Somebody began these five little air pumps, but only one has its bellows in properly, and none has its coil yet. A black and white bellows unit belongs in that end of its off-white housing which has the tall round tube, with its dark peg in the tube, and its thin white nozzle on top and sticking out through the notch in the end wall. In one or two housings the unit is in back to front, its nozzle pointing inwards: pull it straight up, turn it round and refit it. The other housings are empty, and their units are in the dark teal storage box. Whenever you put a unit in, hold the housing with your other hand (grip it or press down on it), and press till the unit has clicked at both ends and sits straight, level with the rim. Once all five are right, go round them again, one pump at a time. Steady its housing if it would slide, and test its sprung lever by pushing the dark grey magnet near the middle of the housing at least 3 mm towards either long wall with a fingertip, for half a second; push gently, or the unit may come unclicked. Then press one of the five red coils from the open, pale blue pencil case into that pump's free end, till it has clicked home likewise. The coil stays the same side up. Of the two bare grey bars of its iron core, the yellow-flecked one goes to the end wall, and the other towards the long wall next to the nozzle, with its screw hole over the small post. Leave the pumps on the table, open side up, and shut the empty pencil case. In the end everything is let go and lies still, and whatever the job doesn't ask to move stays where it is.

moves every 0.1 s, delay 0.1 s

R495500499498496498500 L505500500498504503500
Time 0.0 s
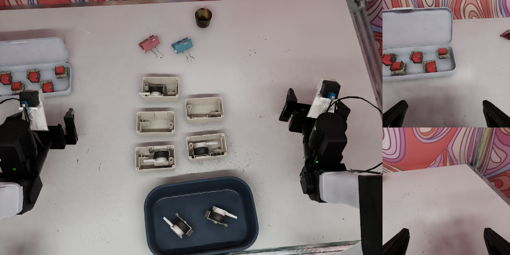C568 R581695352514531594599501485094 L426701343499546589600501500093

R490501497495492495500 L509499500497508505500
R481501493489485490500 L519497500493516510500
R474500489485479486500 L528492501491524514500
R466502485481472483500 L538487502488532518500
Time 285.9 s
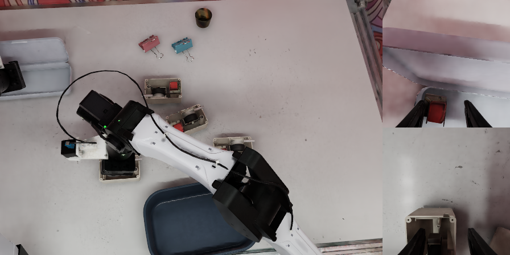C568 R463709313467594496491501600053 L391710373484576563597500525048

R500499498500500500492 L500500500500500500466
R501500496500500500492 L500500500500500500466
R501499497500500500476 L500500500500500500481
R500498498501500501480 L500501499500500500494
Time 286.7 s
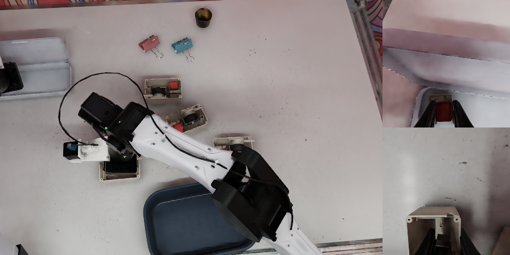C568 R465710312469595495491503600028 L391710374484576563597500525021

R499494500
R499494501
R499494501
R499495501
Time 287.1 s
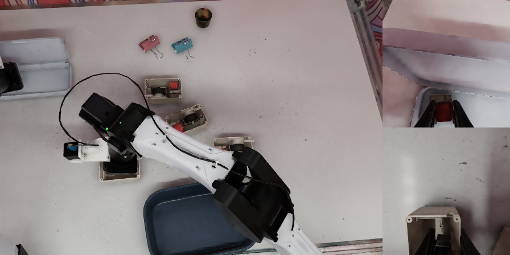C568 R464710312468595495491502600028 L391710374484575564597500525020

R499495501
R499495501
R499495501
R499495501
R499495501
R499495501
R499496501
R499496501
R499496501
R499496501
R499497501
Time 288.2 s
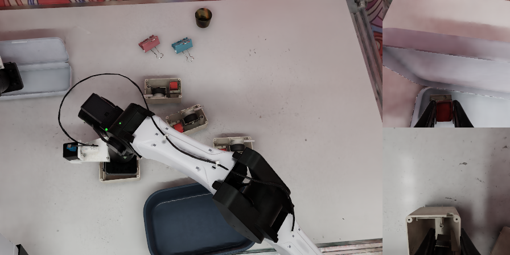C568 R464710312468595496491501600028 L391710374484575564597500525020

R499498501
hold
hold
R499499501500501500525 L501499499
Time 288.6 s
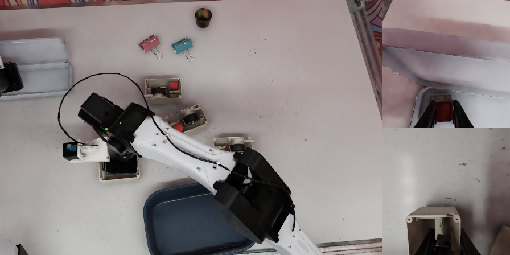C568 R464709312468595496491501600028 L391710374484575564597500525020

R499499501500501500525 L502497500
R499496501500500501514 L504491500501500501500
R499495501 L507486500503499501500
R499488501 L510480501504499501500
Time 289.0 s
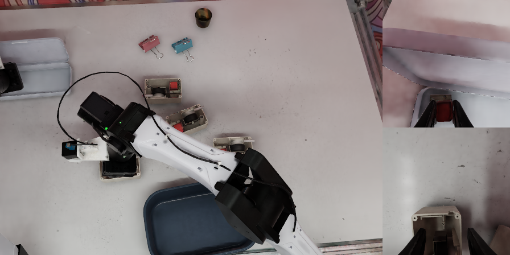C568 R464708313467594497491500600052 L391710373484576563597500525020

R499480502500500501500 L512473504506499501500
R501475501 L512471508508500502500
R504476500498500498500 L511468511509500502500
R511482501498501497500 L508468509510499502500
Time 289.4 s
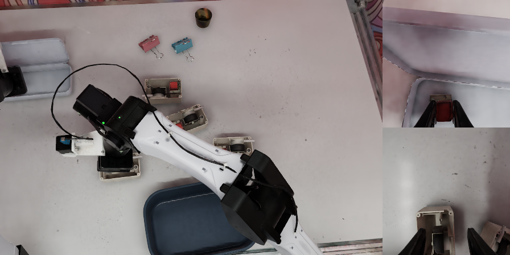C568 R462700314464593499491498600052 L395710370484577562597501524020

R518490502497502497500 L508468506509498502500
R537501504496504496500 L515466496509498503500
R551504509497505496500 L521463490508498503500
R567503514497507497500 L531460479508499504500
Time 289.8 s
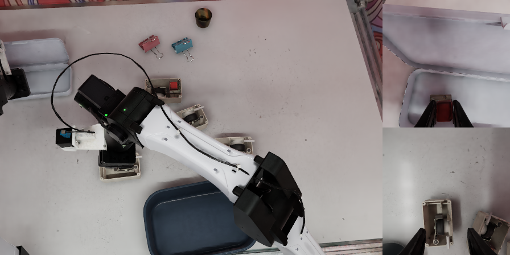C568 R467693314465593499493499600052 L399707366483577561597502523020

R571499518498508499500 L536458474507499505500
R573499517499508500500 L542461465506500506500
R572500515498507500500 L544463461505500507500
R571502514498506500500 L546469456504499507500
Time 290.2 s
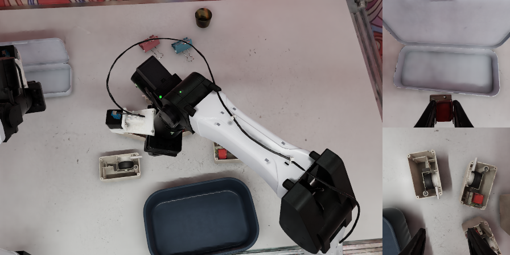C568 R492689321466594503505499600052 L413699354482577562598507519020

R570502514498506500500 L546473454504498507500
R565504511497505499500 L546479452504497506500
R560505508497504499500 L544483451504496505500
R544508503496502499500 L543486452504495504500
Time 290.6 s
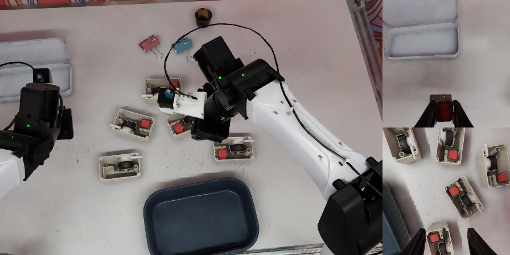C568 R515685329466594509517497599052 L432695336481576562598515511020

R532511498494501499500 L543487453504494503500
R516513494494499499500 L541490454503494502500
R507514492494498500500 L539493455503493501500
R502513490494498500500 L531495463504493501500
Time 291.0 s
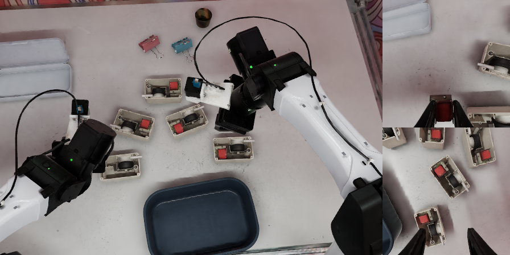C568 R525684332467594511521496598052 L450695319481578560598520505020

R501513491494498500500 L528496472504493500500
R501512492494498500500 L520497485505493499500
R501512492494499500500 L515497494505494499500
R501512493495499500500 L509492502506495498500
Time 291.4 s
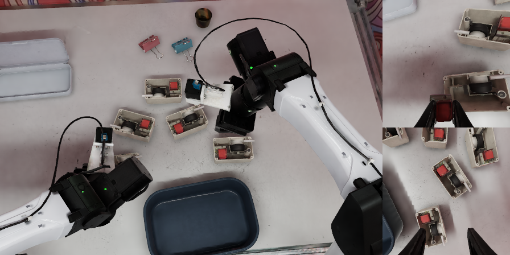C568 R525684331466594510520497598052 L459699307479579557597524503020

R500511495496499499500 L508489507507496497500
R500508498 L508487509507496497500
R500505500 L508487509507497497500
R500505501 L508487509507498497500
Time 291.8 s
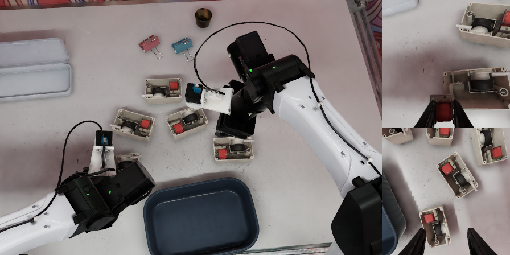C568 R525686330466594507519499598052 L459699306477579557597524506020

R500504501 L508487510507498498500
R500502501 L508488509506499498500
L506492507504499498500
L503497503
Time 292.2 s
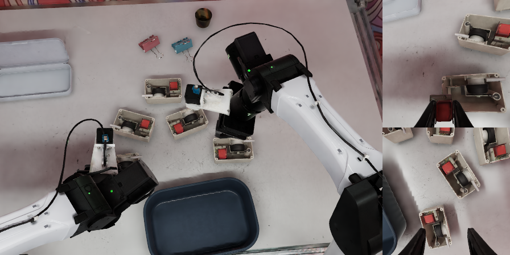C568 R525687330467594505519501598052 L460697307477577560597523508020

L502500501
L502500501
hold
hold
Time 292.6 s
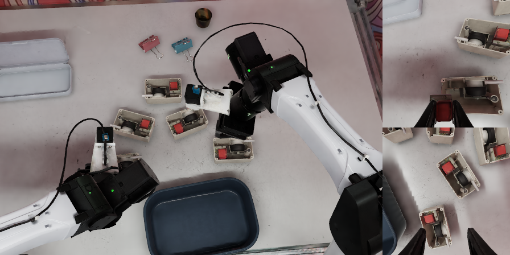C568 R525687330467594505519501598052 L460696308477576561597522509020

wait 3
L501500502502500500500
L503500504504500500500
L505503505506500501500
L506506505507500501500
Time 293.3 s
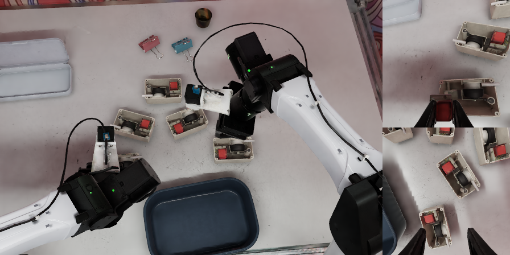C568 R525687330467594505519501598052 L461696309478575563597521509020

L504509504507499502500
L501511502506499502500
L497512500503499503500
L494511498
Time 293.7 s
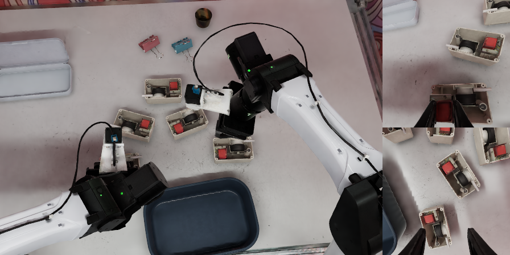C568 R525687330467594505519501598052 L464698311478571567597521510020

L494508498
L493507497
L493506497
L493507496
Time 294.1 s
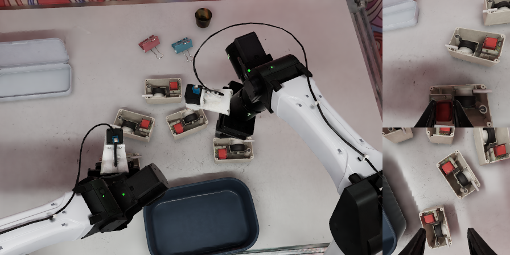C568 R525687330467594505519501598052 L465698311477570568597521510020

L493507496
L493507496
L494505497
L496503498
